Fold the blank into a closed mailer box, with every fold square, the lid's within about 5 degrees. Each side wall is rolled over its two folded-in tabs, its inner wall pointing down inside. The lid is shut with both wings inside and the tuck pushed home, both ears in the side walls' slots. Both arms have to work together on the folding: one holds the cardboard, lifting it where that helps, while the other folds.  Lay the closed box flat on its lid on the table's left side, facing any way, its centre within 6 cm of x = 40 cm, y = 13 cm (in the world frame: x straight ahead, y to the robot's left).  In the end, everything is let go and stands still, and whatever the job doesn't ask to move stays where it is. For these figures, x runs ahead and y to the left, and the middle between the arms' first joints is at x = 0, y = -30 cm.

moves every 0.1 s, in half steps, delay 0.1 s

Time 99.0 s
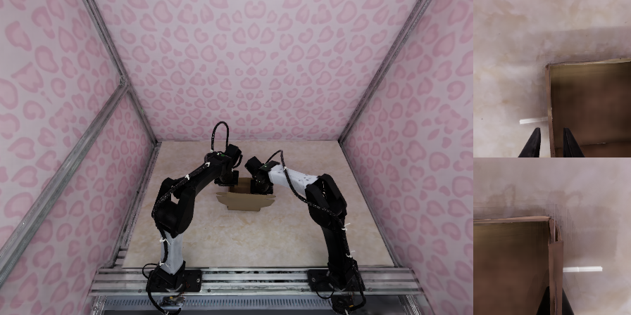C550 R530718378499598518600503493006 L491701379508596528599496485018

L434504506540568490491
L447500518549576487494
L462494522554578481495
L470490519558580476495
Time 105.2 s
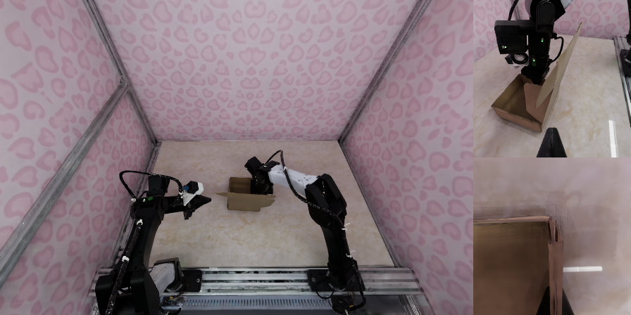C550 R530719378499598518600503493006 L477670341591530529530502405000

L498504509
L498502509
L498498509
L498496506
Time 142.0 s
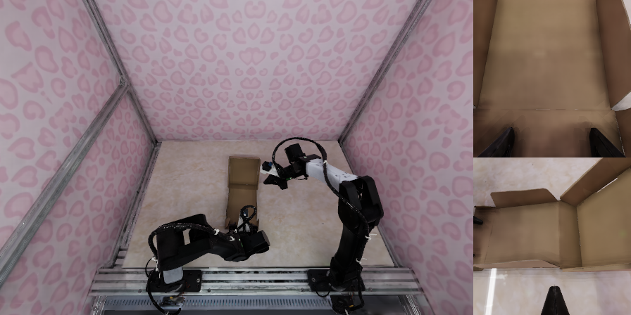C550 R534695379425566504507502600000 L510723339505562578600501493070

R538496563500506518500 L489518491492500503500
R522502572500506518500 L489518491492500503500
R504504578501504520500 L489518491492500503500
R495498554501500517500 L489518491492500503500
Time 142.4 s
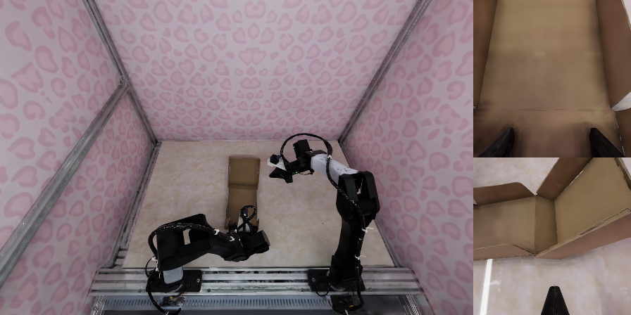C550 R541697390423563509513502599000 L510723339505562578600501493070

R495496560501502517500 L489518491492500503500
R496496565500504518500 L489518491490500505500
R498502584500508518500 L489518491490500505500
R502502558497506516500 L489518491492500503500
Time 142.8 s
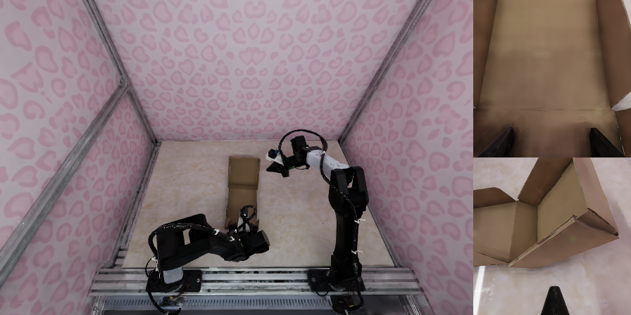C550 R539699400420559510513501599000 L510723339505562578600501493070

R487512548497504513500 L491516492492500503500
R470516546498502511500 L491516492492500503500
R464518553499502510500 L491518492492500503500
R441512534498500509500 L491516492492500503500
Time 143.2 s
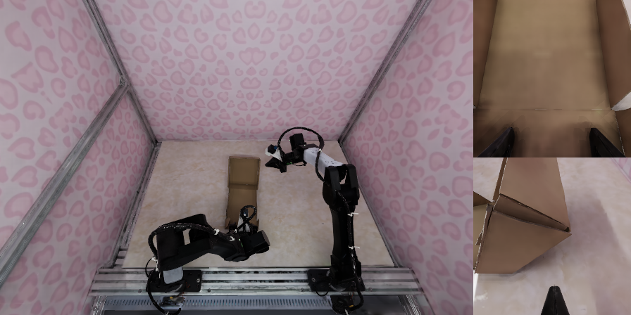C550 R539703410419557513517501599000 L510723339505562578600501493070

R420500512496498507500 L491516492492500503500
R435488501498500506500 L491516492492500503500
R432484504 L491516492492500503500
R435488510 L491518492492500503500
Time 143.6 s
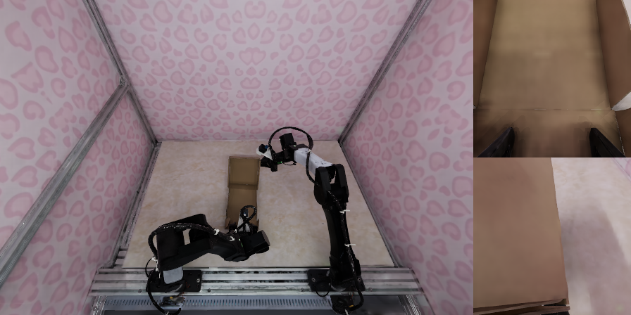C550 R526704411417555511514502599000 L510723339505562578600500494070

R454490513 L492518491492500503500
R465480491 L494516489492500503500
R482472466 L494516489492502503500
R493462451 L495516488492502503500
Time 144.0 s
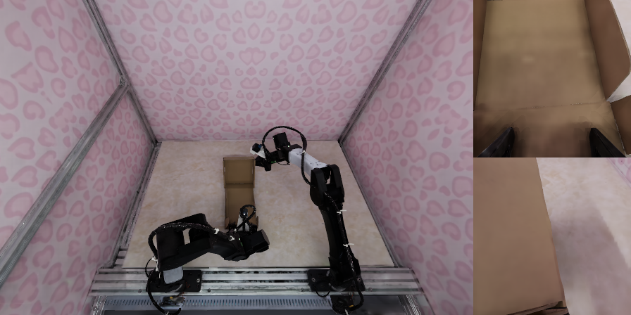C550 R521706411418556512516504599000 L510723339504562578600500494070

R494436444 L495516488492502503500
R490414451510500506500 L495516488492502503500
R486418453512498508500 L495516488492502503500
R486434458509498508500 L495516488492502503500
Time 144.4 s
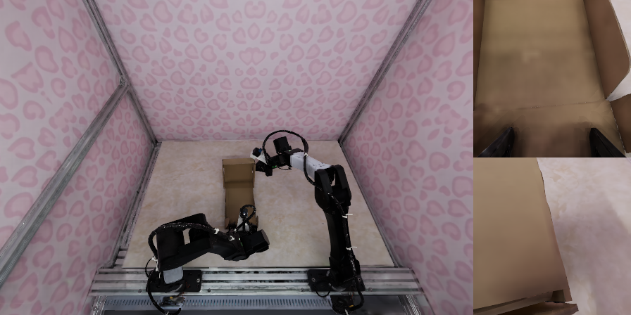C550 R521702403419557511517506598000 L510723339504562578600500494070

R490454472508498507500 L495516488492502503500
R493460475505500507500 L495516488492502503500
R494460476505500507500 L495516488492502503500
R496456475505500504500 L495516488492502503500
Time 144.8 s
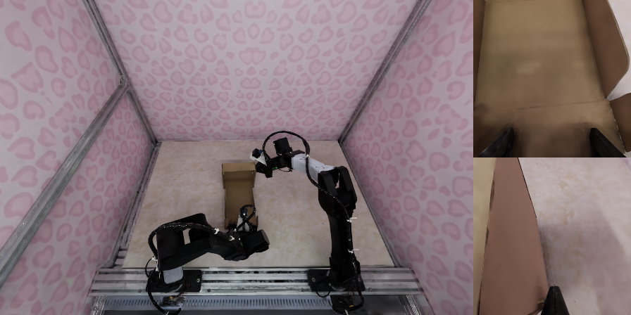C550 R520700398418556511517505598000 L510723339504562578600500494070

R493452478506500505500 L495516488492502503500
R494454479506500505500 L495516488492502503500
R496458478506500505500 L495516488492502503500
R497460479505500504500 L495516488492502503500
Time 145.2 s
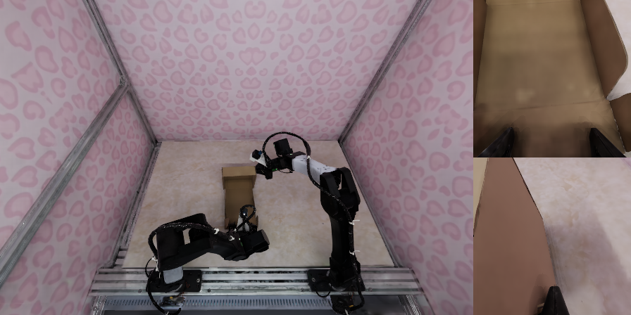C550 R520698396418556511517505598000 L510723339504562578600500494070

R498462485505500504500 L495516488492502503500
R499464489505500504500 L495516488492502503500
R499468492505500504500 L495516488492502503500
R499470492505500504500 L495516488492502503500
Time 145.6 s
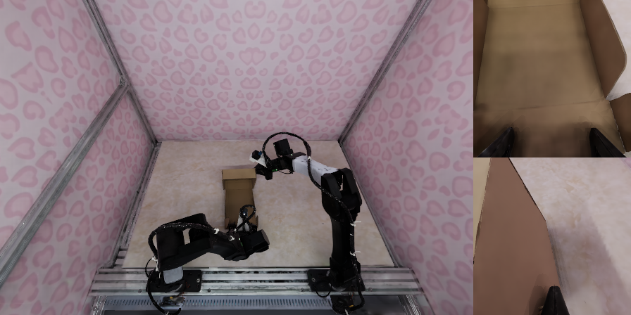C550 R519697395418556511517504599000 L510723339504562578600500494070

R499470492505500504500 L495516488492502503500
R499470492505500504500 L495516488492502503500
R500470494505500504500 L495516488492502503500
R498478499 L495516488492502503500
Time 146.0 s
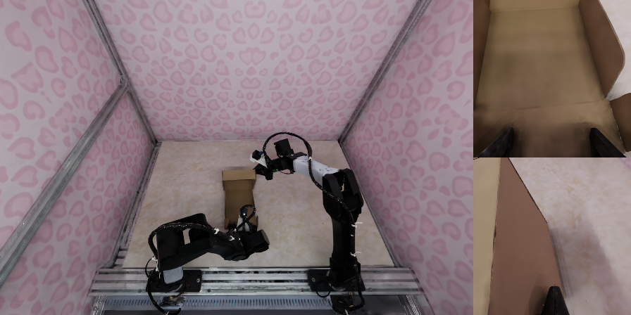C550 R519694394417555512517503599000 L510723339504562578600500494070

R498492499 L495516488492502503500
L495516488492502503500
R501504498 L495516488492502503500
L495516488492502503500
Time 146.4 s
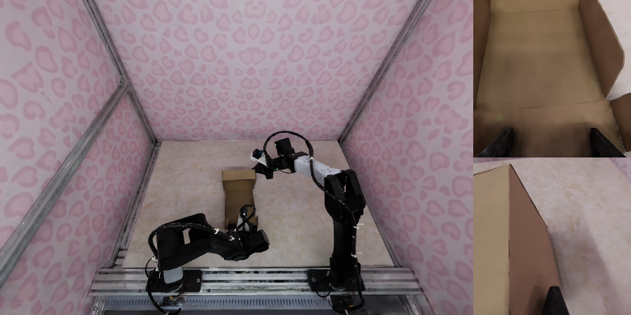C550 R519693394417555513517502599000 L510723339504562578600500494070

L495516488492502503500
L495516488492502503500
R501498487499490502500 L495516488492502503500
R501496474499480502500 L495516488492502503500
R503496463500476500500 L495516488492502503500
R504494459500474500500 L495516488492502503500
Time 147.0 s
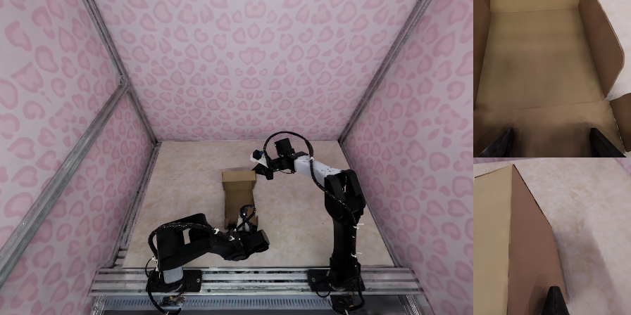C550 R519693392416554509513503599000 L510723339504562578600500494070

R504496456500482500500 L495516488492502503500
R504494456500488500500 L495516488492502503500
R503494466500492500500 L495516488492502503500
R501494466 L495516488492502503500
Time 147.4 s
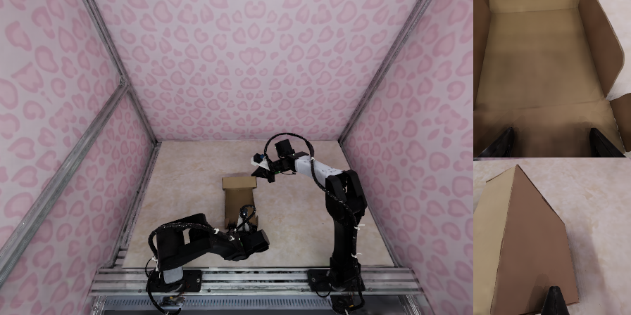C550 R520693386416554503505503600000 L510723339504562578600500494070

R498498469 L495516488492502503500
R501502466 L495516488492502503500
R500500476 L495516488492502503500
R499498483 L495516488492502503500
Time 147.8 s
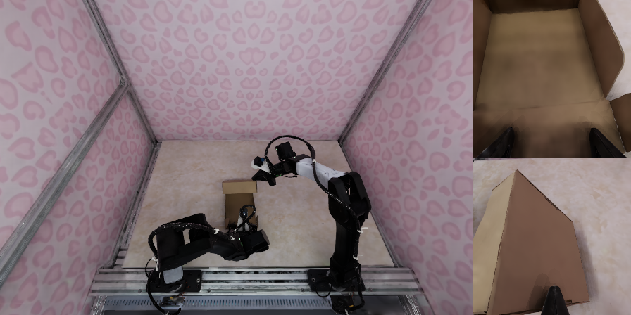C550 R520693381416554501504504600000 L510723339504562578600500494070

R499498483 L495516488492502503500
R500500479 L495516488492502503500
R499500477 L495516488492502503500
R497498482 L495516488492502503500
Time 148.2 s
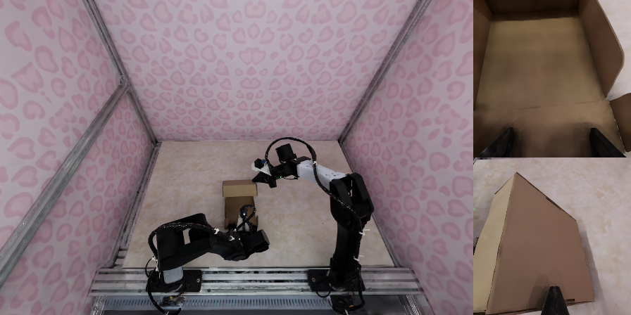C550 R520693379416554501503503600000 L510723339504562578600500494070

R498498490 L495516488492502503500
R500498494 L495516488492502503500
R500498497 L495516488492502503500
R500498497 L495516488492502503500
